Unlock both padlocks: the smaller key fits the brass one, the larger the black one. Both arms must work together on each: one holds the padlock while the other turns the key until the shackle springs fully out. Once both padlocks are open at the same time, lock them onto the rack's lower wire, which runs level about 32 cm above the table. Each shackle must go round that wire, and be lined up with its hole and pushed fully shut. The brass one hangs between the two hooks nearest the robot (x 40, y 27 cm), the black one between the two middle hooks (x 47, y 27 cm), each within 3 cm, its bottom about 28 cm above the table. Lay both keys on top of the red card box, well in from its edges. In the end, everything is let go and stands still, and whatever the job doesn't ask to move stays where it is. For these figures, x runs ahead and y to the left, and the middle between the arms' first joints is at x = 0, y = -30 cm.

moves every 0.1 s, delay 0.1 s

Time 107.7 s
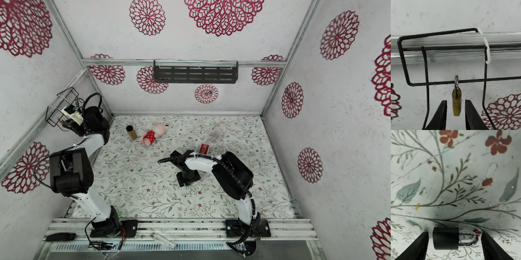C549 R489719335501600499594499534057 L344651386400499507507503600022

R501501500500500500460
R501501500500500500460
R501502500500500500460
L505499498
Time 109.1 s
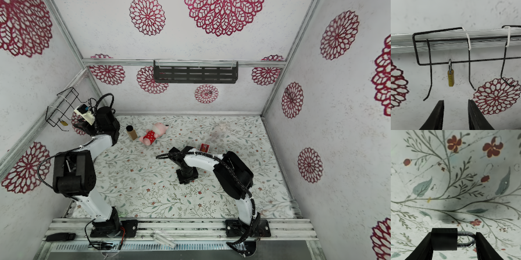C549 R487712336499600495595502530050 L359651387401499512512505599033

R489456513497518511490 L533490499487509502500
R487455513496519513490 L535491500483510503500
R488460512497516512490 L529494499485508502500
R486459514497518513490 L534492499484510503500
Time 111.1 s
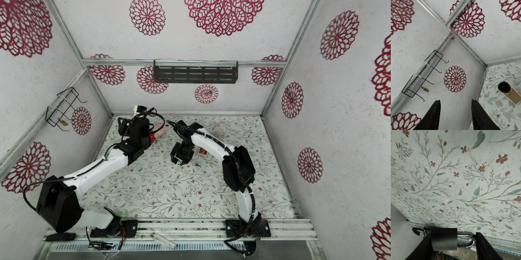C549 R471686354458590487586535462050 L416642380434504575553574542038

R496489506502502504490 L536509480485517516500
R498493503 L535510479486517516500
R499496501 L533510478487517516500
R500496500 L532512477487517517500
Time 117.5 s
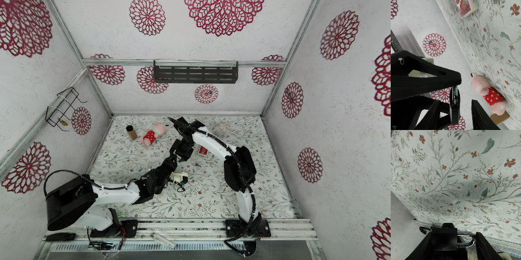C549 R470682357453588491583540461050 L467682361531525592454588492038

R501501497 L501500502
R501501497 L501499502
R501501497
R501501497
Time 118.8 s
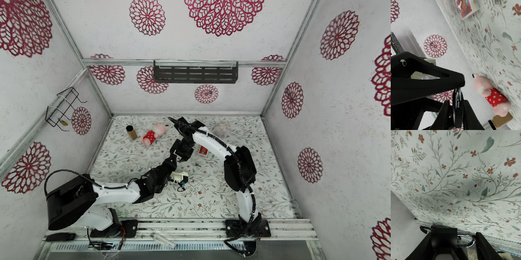C549 R470682357453588490583540460050 L468681362532525592452588493014

L498501499501499500488
L498501499501499500488
L498501499501499500488
hold
L498501499
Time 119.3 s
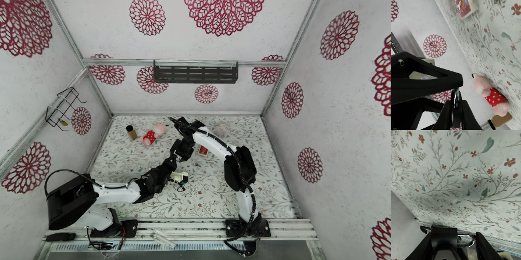C549 R470682357453588490583540460050 L468682362532525592452588493012

R501500500500500499522 L498501499
R501500500500500499522 L498500499
R501500500500500499519 L498500499
R498499503 L501503498
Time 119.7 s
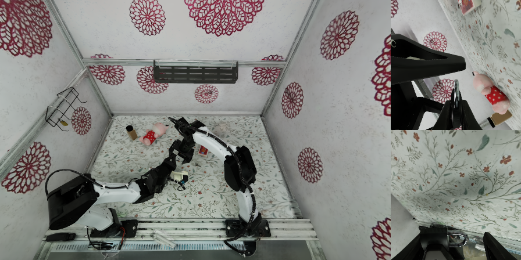C549 R471682356454588488583538460070 L467681362530523593453588493012

R498499503 L501503498
R498499503 L501504498
R500495504 L501504498
R503491504 L501503498
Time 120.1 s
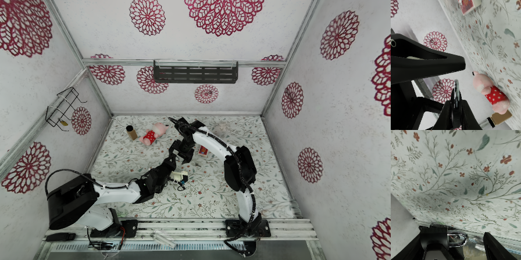C549 R471682356454588488583538460071 L467681362530523593453588493012

R507483505 L502502498
R510475505 L502502499
R514465506 L499499491498501500490
R519459509 L496497483
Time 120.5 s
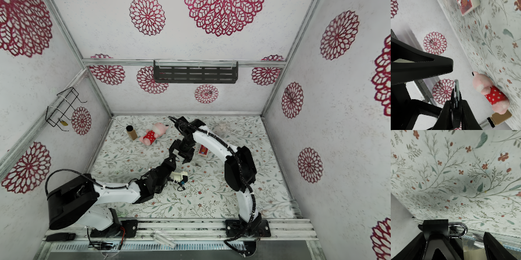C549 R472680356455588487584537460071 L467681362530524593453588493012

R523469509506494500460 L492495481495501497490
R524484506509486498460 L490492484492500494490
R524498503511480495478 L489495493486499491490
R523501505514477495500 L490500498481499490490
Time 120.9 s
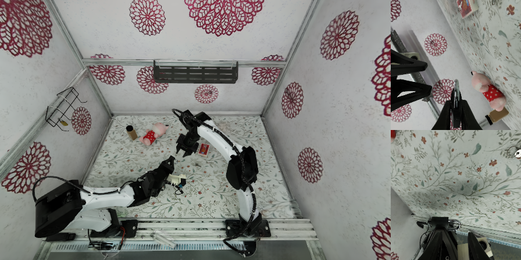C549 R477673357457589488587537467031 L464679357532526591455589491012

R523503508515476495500 L493501503478499488490
R524505509516476494500 L496498505476498486490
R524508508515475494500 L498497504475498484490
R523508508515474493500 L498497503474497484490
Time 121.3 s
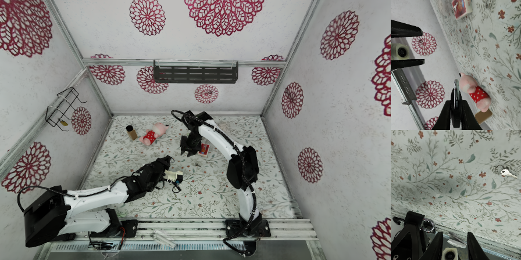C549 R483677357465593488593535492029 L461680359532540586464589472012

R522508509514474494500 L498498501473496484490
R521509509514474494500 L498497500473496484490
R520512509513474494500 L498498500474495484490
R518513510513474494500 L499500499473494484490
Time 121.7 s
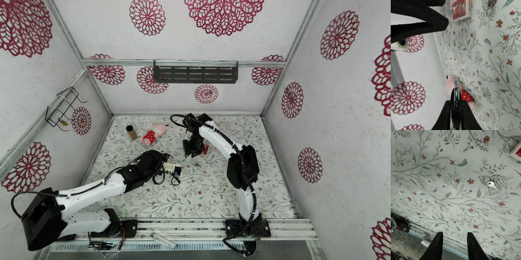C549 R489682356474596488594528519029 L458679361533554578478584451012

R514514512513473495500 L500502499473493485490
R513516513513473495500 L500502498472492486490
R511520513512473494500 L499501498473491486490
R510523513511473494500 L499499498473490486490
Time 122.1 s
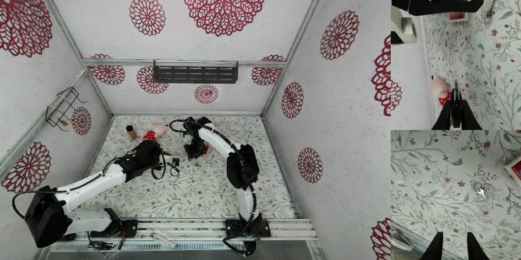C549 R495689355483598490587520545029 L457680362534566567494573432012

R508526513510473493500 L499500497473490486490
R506530512509473493500 L500499497473489486490
R505535512507473492500 L500499496474489486490
R504537511506472491500 L501498495474489486490
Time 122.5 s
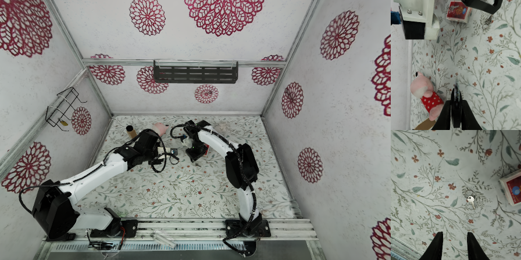C549 R499696357490599494574511567029 L456680363535575555510556418012

R502528509505479493500 L502499494480492490490
R501524508504481494500 L502498493481492491490
R502522507504483495500 L502498493482493491490
R502523507503484495500 L502497495483492491490
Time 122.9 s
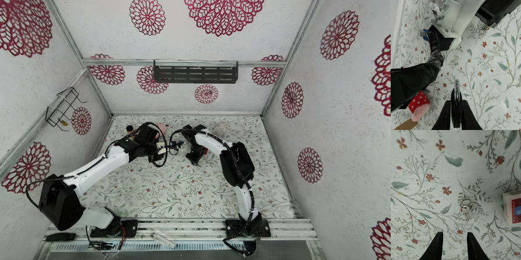C549 R500704359497600497558504581029 L456680363537581546523540411012

R502521504502487495500 L502497496486494493490
R502514504502492496500 L502497496483493492490
R501509503501495498500 L502496497480490490490
R502506503501498498500 L501495499477487488490
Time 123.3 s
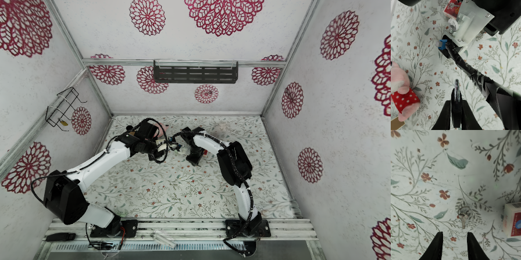C549 R501709360500600498548502588029 L456680363538584539532527409012

R502506502 L502495496475486488490
R502506501 L503496494474486488490
R502506501 L503496493473486488490
R502506501 L503496492473486488490
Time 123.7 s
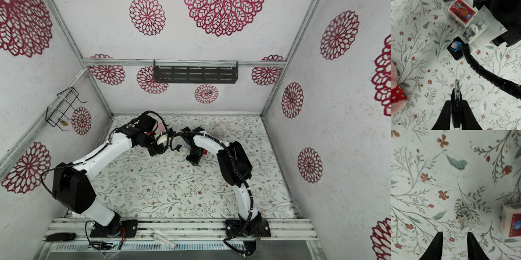C549 R501709360501600499547501588029 L457679365541586529547508412012

R501505500 L503496492472485488490
R501503500 L504495491472485488490
L505494491472485488490
L505495489478489490490
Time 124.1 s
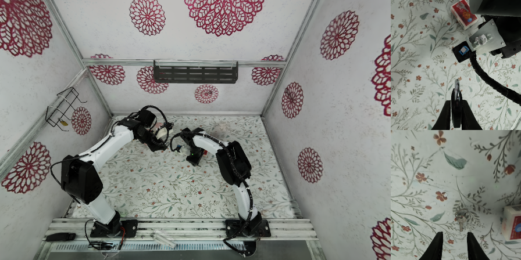C549 R502710360502600499547500588029 L458678366545587518559486421012

L504496487484493493490
L503496486488497495490
L503496488491499496490
L503496490492500496490
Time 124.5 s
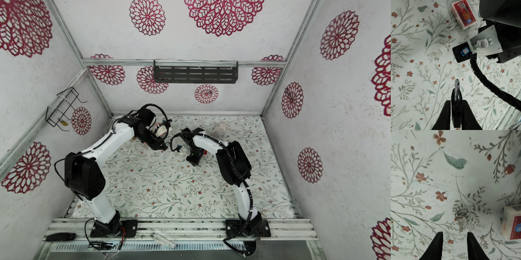C549 R502710360502600499547500588029 L458678365547587513564476428012

L503495491493500496490
L502496493494500497490
L501498495496500498490
L500500496
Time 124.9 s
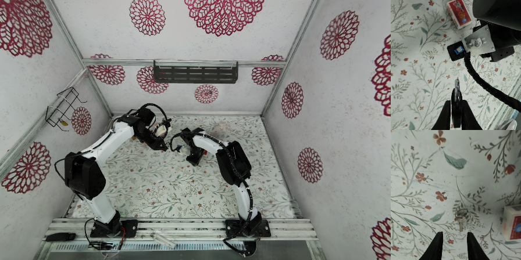C549 R502710360502600499547500588029 L459676363550586509564470429012

L500501498
hold
hold
hold
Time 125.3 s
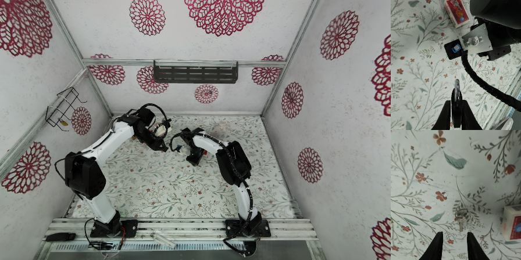C549 R502710360502600499547500588029 L459676362551586507564468430012

R500503503501499501500
R501508506
R503511508
R504513508501499501500
R504513506
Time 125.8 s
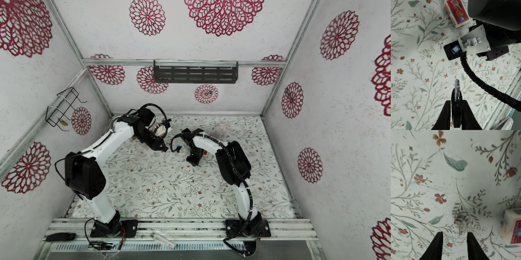C549 R502712361502600499546500589029 L459676362551586507564468430012

R505513506
R504508507
R504508506
R504508505
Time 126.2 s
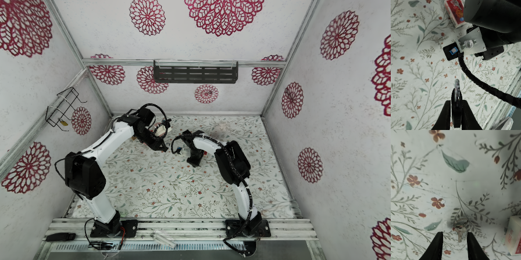C549 R502715361502600500544500590029 L459676362551586507564468430012

R504509503
R504508504
R504508503499501500500
R505508503
